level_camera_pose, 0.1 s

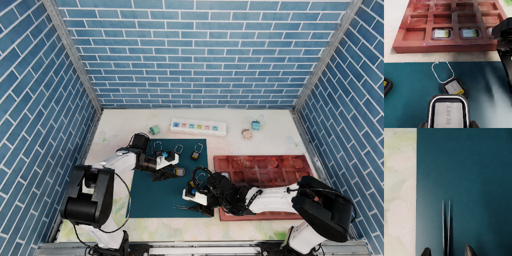R 12 830 290, -77 64 7, 9 -1 100, 30. L -57 776 405, 86 50 2, 2 0 -100, 37. Camera 881, 1 77 64, 100 -2 0
R503707323423564507509499600030 L486694351586550502502500400037

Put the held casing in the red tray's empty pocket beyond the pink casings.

R505699333416554505506499600047 L486694351586550502502500400029
